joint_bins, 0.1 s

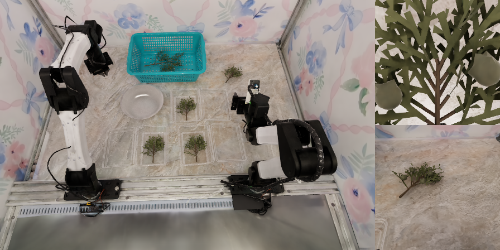R joints 3 78 13 44 8 1, 348 -311 94, 93 -9 -36, -8 -100 5, 93. L joints 0 138 131 -75 -4 -29, 502 312 79, 13 6 -99, 48 -88 1, 7. Camera -169 -39 838, 46 -2 -89, -4 -100 0

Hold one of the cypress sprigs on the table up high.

128 128 128 128 128 128 255 127 123 125 131 127 129 0
